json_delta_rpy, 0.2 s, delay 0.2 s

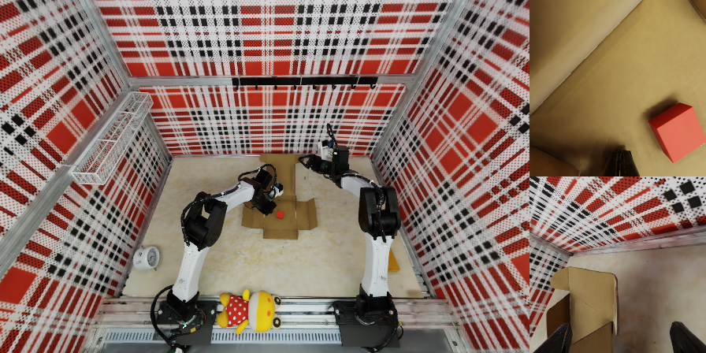R 590 -154 141, 63 71 -33, 34 -62 -71, 72. L 397 12 16, 9 -37 -92, -73 -65 19, 0. Camera -108 27 882, 63 1 -77, 0 -100 -1

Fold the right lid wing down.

{"right": {"position": {"x": 3.6, "y": 2.6, "z": -1.8}, "rotation": {"roll": 0.4, "pitch": 0.4, "yaw": -0.6}, "grip": 0.81}}
